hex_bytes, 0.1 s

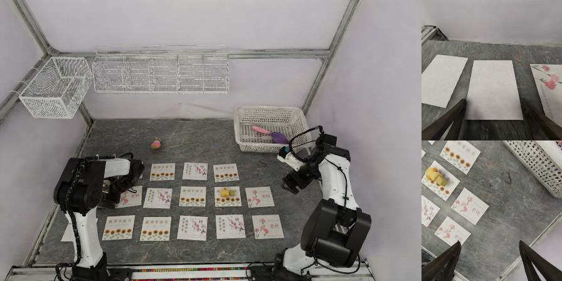R 312 741 413, -23 94 25, 75 1 66, 91. L -451 866 394, -80 58 -13, -14 3 99, 88. Camera 883, 1 78 63, 100 -1 0

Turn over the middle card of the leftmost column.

8008008008008008000007FF7FB8038077FC807126
